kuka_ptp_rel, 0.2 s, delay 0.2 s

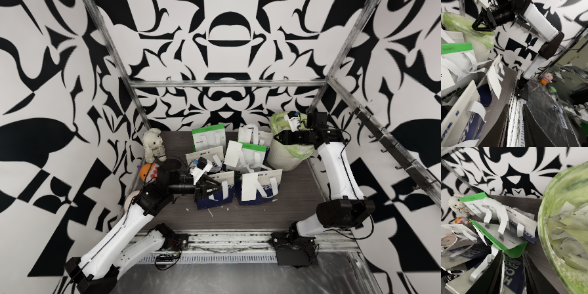R joints -3 89 100 -60 -31 -5, 394 -238 333, 59 49 -64, 36 -87 -33, 32. L joints -35 47 54 -26 48 -10, 134 60 343, 7 -97 -23, -89 -17 43, 23. Camera -118 61 893, 63 -2 -78, -1 -100 1

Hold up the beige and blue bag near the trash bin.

R: PTP_REL {A1 0.95, A2 -0.24, A3 -0.62, A4 -6.15, A5 -4.56, A6 -13.86}
R: GRIP(32.7)
L: PTP_REL {A1 0.00, A2 0.00, A3 0.00, A4 0.00, A5 0.06, A6 0.00}
L: GRIP(22.0)
